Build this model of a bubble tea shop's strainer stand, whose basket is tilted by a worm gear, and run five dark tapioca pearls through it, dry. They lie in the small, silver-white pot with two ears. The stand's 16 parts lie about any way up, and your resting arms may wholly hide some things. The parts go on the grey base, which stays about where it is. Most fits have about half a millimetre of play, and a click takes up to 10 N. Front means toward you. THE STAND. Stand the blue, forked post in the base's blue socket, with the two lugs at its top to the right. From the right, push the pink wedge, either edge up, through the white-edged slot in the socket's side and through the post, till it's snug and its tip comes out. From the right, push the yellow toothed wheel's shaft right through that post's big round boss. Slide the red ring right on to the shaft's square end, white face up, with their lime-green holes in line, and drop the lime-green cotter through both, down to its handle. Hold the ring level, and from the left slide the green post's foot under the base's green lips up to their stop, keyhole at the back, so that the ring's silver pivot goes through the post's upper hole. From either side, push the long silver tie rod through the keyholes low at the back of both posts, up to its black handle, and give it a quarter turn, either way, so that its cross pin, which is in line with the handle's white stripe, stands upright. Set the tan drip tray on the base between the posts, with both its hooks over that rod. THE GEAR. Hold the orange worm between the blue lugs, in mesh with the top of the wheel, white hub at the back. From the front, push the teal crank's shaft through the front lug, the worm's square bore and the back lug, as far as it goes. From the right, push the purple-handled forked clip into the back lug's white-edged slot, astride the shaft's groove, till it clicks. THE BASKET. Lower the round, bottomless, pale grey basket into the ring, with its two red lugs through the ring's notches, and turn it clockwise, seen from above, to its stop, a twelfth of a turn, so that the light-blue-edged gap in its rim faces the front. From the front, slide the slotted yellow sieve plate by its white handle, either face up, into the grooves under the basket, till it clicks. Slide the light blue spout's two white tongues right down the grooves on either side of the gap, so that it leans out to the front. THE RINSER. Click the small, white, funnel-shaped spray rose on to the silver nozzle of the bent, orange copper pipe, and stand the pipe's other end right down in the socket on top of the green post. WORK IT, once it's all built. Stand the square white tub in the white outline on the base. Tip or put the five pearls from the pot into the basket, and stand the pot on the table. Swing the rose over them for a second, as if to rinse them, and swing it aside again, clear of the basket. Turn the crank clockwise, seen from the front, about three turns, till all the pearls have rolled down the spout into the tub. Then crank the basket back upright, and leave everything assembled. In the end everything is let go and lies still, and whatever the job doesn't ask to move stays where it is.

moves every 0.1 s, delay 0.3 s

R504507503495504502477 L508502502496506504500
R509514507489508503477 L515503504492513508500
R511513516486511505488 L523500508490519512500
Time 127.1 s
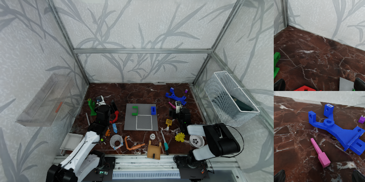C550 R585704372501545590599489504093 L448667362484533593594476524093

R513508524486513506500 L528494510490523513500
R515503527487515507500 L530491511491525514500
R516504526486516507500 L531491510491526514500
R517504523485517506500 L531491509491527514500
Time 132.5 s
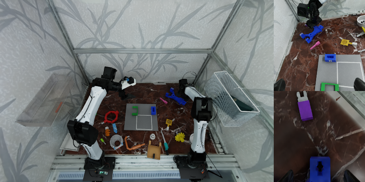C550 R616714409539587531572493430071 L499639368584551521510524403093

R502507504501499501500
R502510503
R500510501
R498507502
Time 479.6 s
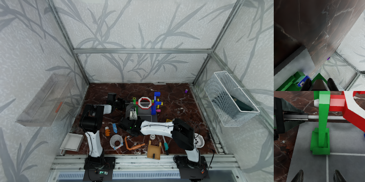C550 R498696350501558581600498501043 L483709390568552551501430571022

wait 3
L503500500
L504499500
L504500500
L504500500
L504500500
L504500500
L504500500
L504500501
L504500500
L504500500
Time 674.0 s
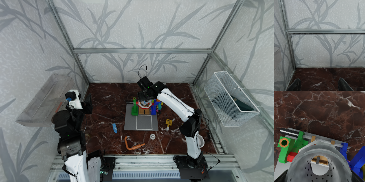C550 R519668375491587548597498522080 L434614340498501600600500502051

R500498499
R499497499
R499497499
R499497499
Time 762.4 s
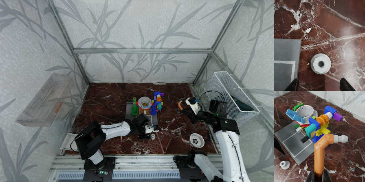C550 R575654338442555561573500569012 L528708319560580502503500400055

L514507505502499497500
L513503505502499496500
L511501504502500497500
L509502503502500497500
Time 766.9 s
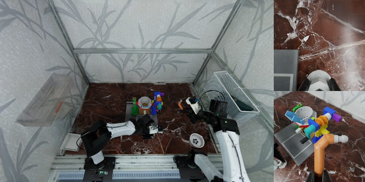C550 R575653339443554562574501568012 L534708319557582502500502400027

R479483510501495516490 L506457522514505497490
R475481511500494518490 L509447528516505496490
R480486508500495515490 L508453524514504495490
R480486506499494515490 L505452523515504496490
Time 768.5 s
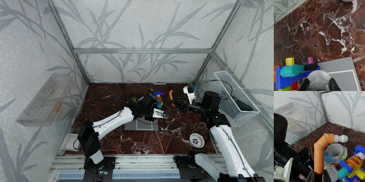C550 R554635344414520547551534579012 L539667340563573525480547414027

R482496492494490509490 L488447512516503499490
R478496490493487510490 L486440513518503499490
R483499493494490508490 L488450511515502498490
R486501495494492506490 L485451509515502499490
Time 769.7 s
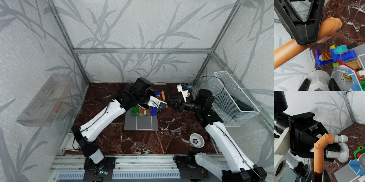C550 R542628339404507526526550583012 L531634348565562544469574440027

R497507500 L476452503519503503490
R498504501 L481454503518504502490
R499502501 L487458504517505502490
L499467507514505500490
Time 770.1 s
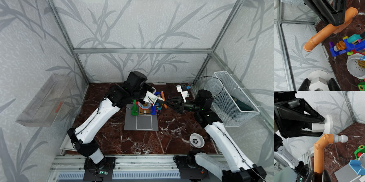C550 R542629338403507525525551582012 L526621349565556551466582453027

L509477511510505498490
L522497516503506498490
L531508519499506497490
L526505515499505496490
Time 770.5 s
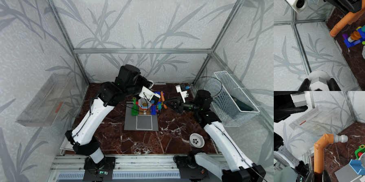C550 R541630339403507524524551582012 L521607350568547557463588471027

L526507513499504495490
L527506512498504494490
L532511514497505494490
L528511513497504495490
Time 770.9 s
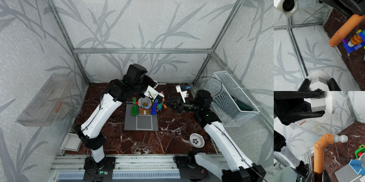C550 R541630339403507524524551582012 L529614355568551552459586469027

L528514512496503495490
L524511509496503495490
L524510509496503495490
L524513509496503496490
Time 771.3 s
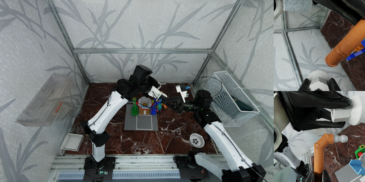C550 R541630339403507524524551582012 L535621359569554547457584467027

L522510507497502496490
L518504503498502496490
L514499499498501495490
L512500498498501496490
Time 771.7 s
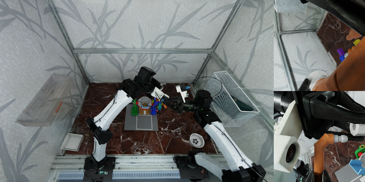C550 R541630339403507524524551582012 L540628361569558543455582463027

L512502499498501497490
L511500499498501497490
L509497498499500496490
L506494496499500496490
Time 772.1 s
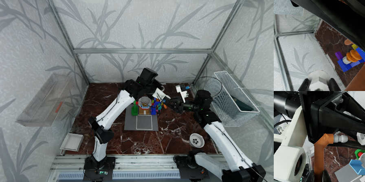C550 R541630339403507524524551582012 L542631361570559541454581462027

L505492495500500496490
L504487496501500496490
L503486497501500496490
L502485498501499495490
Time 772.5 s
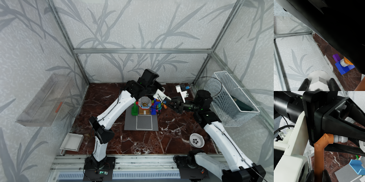C550 R541630339403507524524551582012 L543633360569560540453579461027

L502485499501499495490
L502485499502499495490
L502485499502499495490
L501485499502500496490
L501486499502500496490
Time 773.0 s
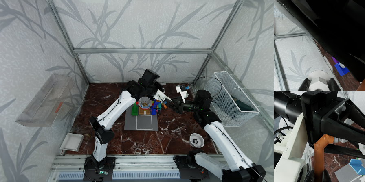C550 R541631339403507524524552582012 L543634360569561539453579461027

L500487500502500497490
L500491499
L500493499
L500497499
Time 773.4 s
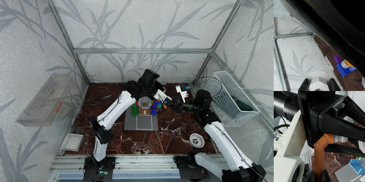C550 R541631339403507524524552582012 L544632360570559540455580461027

hold
hold
hold
L498500497
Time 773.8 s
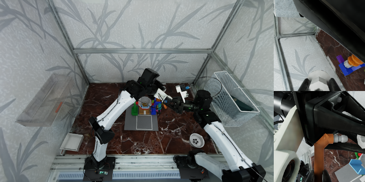C550 R541631339403507524524552582012 L544630360571557541456581462027

L497500495499500500490
L496499493
L496501492498501501490
L497504493497501501490
L497507494497501502490
L497508495497500502490
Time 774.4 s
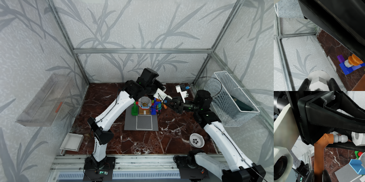C550 R541631339403507524524552582012 L543628358572556541457582463027

L497508495497500502490
L498509496497500502490
L499509498497500502490
L499510498497500502490
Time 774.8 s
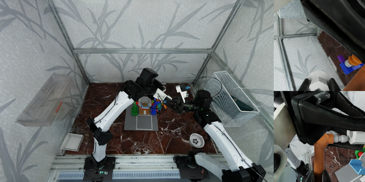C550 R541631339403507524524552582012 L543627357572556541457582463027

L499509499498500502490
L499507499
L500503499
hold
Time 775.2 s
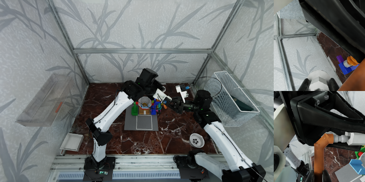C550 R541631339403507524524552582012 L542627357572556540457582462027

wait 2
L499499500
hold
L499499500
L499498500
L499498499
L499498499
L499497499
hold
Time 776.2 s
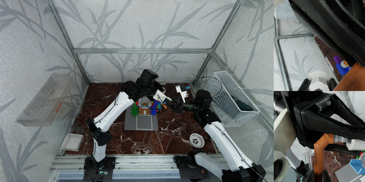C550 R541631339403507524524552582012 L542629356571558539456581461027

L500499499
L500499499
L500498498
L499497498
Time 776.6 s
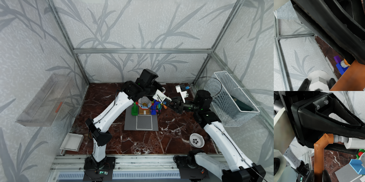C550 R541631339403507524524552582012 L542628356571558539456581461027

L499497499
L499498499
hold
hold
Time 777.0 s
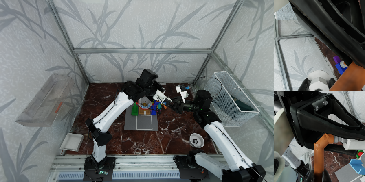C550 R541631339403507524524552582012 L542628355571558539456581461027

hold
hold
hold
hold
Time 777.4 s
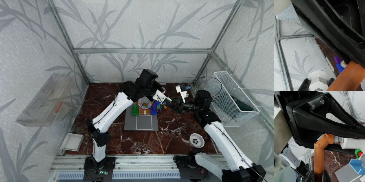C550 R541631339403507524524552582012 L542628355572558539456581461027

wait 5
L499499498
L498498496
L497497494499500500490
L497495492
L497495491
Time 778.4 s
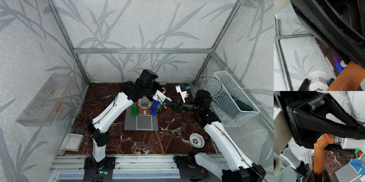C550 R541631339403507524524552582012 L541628355571558540456581461027

L497495492
L497493490
L498491489
L498491489
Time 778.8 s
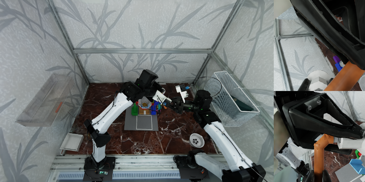C550 R541631338403507524524552582012 L541627354571558540456581460027

L498491490
R501501503 L499493491
R501501503 L499493491
R501501502 L499493492
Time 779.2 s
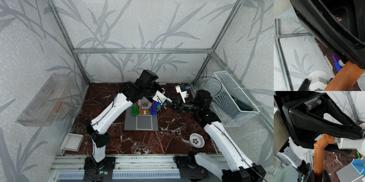C550 R541630338403507522522552583012 L541627353570559541456580460027

R501501502 L499493492
R501501502 L500493492
R501502503 L501495494
R501502502 L501497496
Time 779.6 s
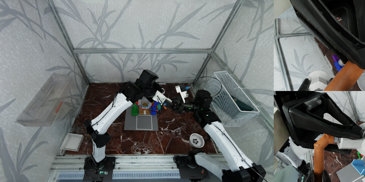C550 R540630337403506522522551583012 L540627352570559541456580460027

R500502501 L501499498
R500502501
R500502501
R500502501
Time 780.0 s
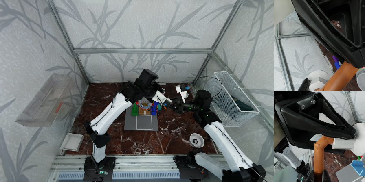C550 R541630338403506523523551583012 L540625351570559540456580460027

R500502501
R500502501
R500502501
R500502501
R500502501
R500502501
R500502501
R500502501
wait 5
L500500500500500500535
L500500501500500500535
L498501500500500501529
R499495493502497501490 L493506506500496504500
R499494491503496501490 L487502504501496504500
R499494492503496501490 L482498502501495504500
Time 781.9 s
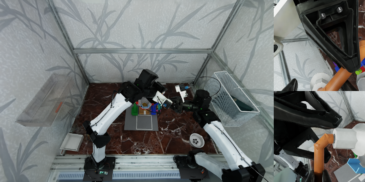C550 R541632340404508526526553580012 L541624349574558535456581460060

R499494493503497501490 L479497503502495504500
R499494493503497501490 L481500507503494505500
R499495494502497501490 L480498510504492505500
R499496496 L478496513504491505500
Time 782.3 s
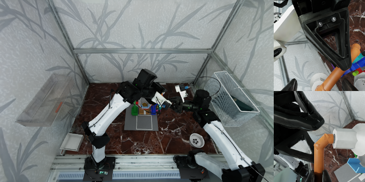C550 R541632340404509526526554580012 L540622345575558532456580460061

R500498498 L481501516504491506500
R500498500 L484505518504491506500
L488512520503491507500
L491515521503491507500
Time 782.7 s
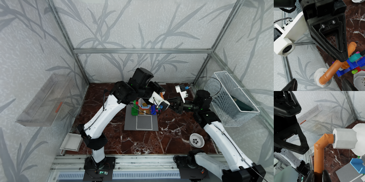C550 R541631338403508523524553581012 L536616341577556531457582461061

L492516522503491507500
L492516522503491507500
L492515521503491507500
L494511518503492506500
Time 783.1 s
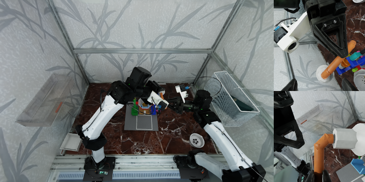C550 R541631338403507523523552582012 L535615341577555532458582461061

L496508514503494504500
L498507510502496503500
L500506507501497502500
L501501504
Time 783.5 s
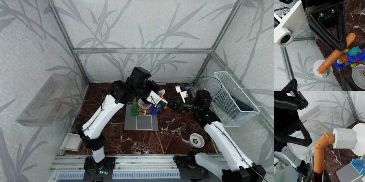C550 R541631338403507523523552582012 L533617344574557536457581461061

L502499502
L502499501
L502500500
L502500500
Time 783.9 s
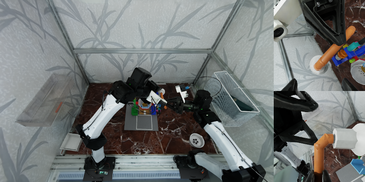C550 R541631338403507523523552582012 L532619346571559539455580460061

hold
hold
hold
hold
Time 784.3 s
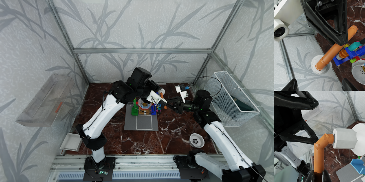C550 R541631338403507523523552582012 L532618346571558540456581460061

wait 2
R501499512493505501490
R503497524486510502490
R504494537480513503490
R505493544477515504490
R504497532482512503490
R504499531481512504490
R505498533480513505490
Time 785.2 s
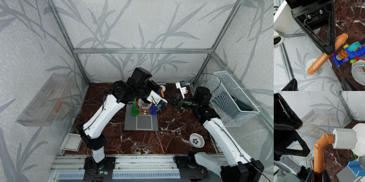C550 R541629344404508528527559576012 L533619346571559540456580460061

R504497530483511505490
R505497534483512506490
R505497537482513506490
R505496535485512506490
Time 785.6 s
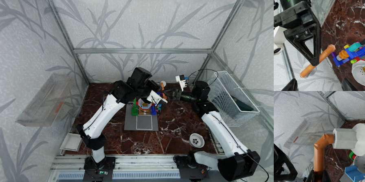C550 R542626356409510539533574558012 L533618346571558540456581461061

R505495537486512507490
R505497539487512508490
R503495537489511508490
R501496540491511508490
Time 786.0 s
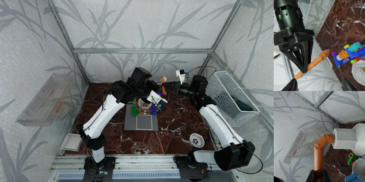C550 R543624368413512548535583543012 L533618346571558540456581461061

R499496542493511509490
R498495534496509507490
R495498535498508507490
R489500536499506508490
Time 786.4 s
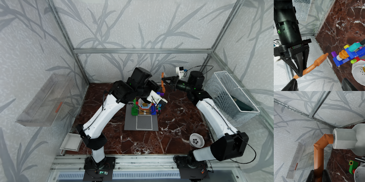C550 R544624378417513555533590529012 L533618346571558540456581460061

R487498532501505507490
R481504532503503507490
R478506530506503506490
R480502524507502505490
